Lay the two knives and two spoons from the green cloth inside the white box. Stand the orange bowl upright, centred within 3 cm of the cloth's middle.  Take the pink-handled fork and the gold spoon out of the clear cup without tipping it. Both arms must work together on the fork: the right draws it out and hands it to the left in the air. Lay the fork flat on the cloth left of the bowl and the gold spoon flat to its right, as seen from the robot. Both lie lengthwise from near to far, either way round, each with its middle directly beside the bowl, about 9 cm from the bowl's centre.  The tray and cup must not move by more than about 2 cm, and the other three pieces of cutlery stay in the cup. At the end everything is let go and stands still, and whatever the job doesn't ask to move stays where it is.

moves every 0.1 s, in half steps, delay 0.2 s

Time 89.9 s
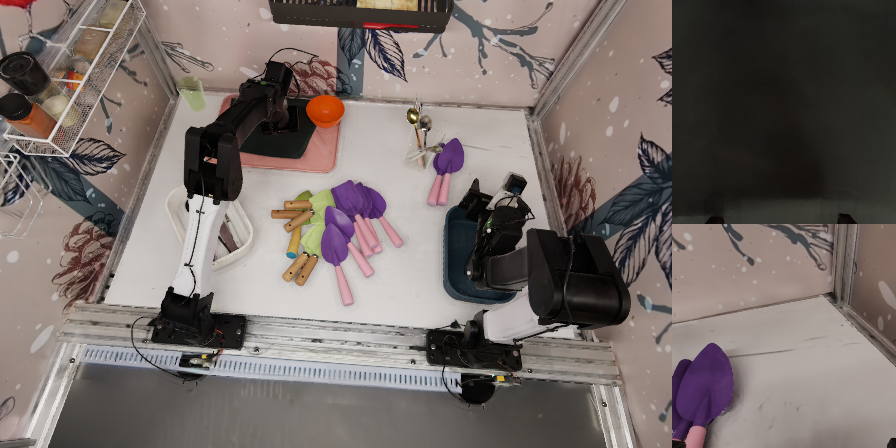C563 R597681369531518593594508467088 L466706434508591541599488507048

L544372528537482474500
L545372524537484476500
L533374527535490482500
L527376527533490483500
L519378527532490485500
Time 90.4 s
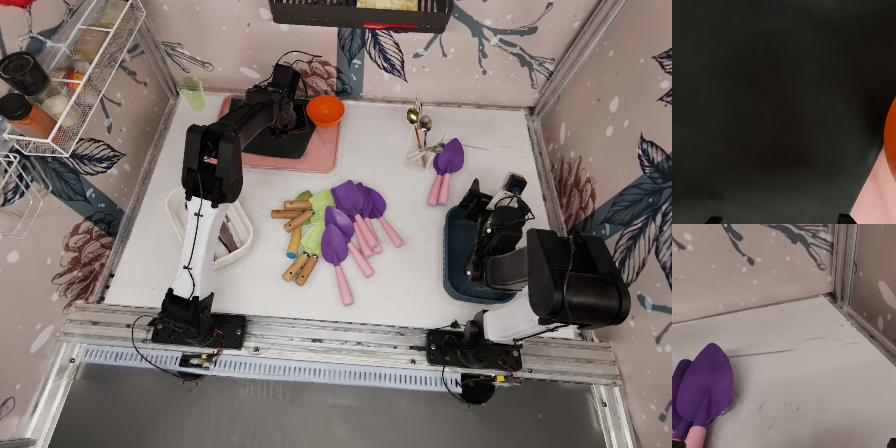C563 R597681369531518593594508467088 L472704433512588547596478517048

L520380523530490484500
L519382521530490484500
L521380521530492484500
L525380520532492485500
L521380521531494487500
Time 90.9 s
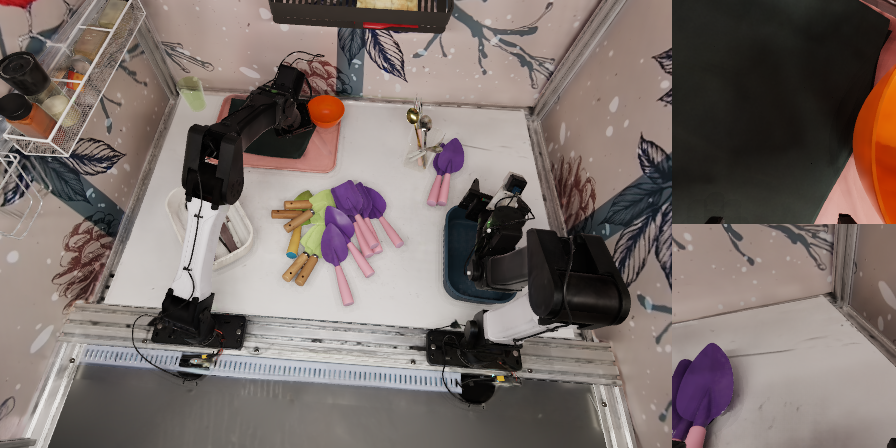C563 R597681369531518593594508467088 L474702433513586550594474522048

L514382523528496490500
L509384524528496490500
L505386525528498492500
L505386525528498492500
L506386523526500491500
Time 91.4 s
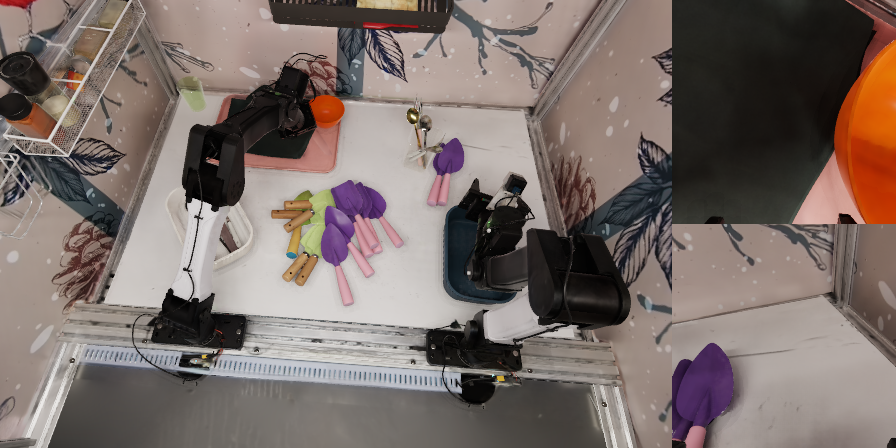C563 R597681369531518593594508467088 L476701433513585552593471524048

L506394521525500493500
L503414516519500493500
L503446511513500498500
L501480504
hold
